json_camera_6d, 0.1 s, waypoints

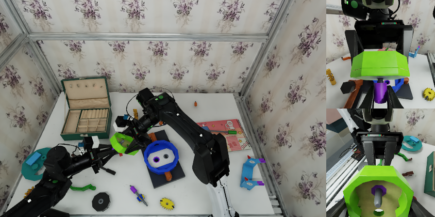R -149 130 727, -75 65 13, -47 -65 59, 77. L -188 155 724, 88 -32 35, 47 66 -58, 17. Camera 867, 2 -65 -76
{"right": {"position": [-0.149, 0.130, 0.727], "rotation": [-0.473, -0.380, -0.795, -0.470, -0.654, 0.593], "gripper": 0.077}, "left": {"position": [-0.188, 0.155, 0.724], "rotation": [0.050, -0.679, -0.732, 0.472, 0.662, -0.582], "gripper": 0.017}}

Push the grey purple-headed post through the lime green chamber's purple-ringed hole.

{"right": {"position": [-0.149, 0.129, 0.726], "rotation": [-0.476, -0.380, -0.793, -0.470, -0.652, 0.594], "gripper": 0.037}, "left": {"position": [-0.183, 0.149, 0.722], "rotation": [0.035, -0.685, -0.728, 0.476, 0.652, -0.591], "gripper": 0.000}}
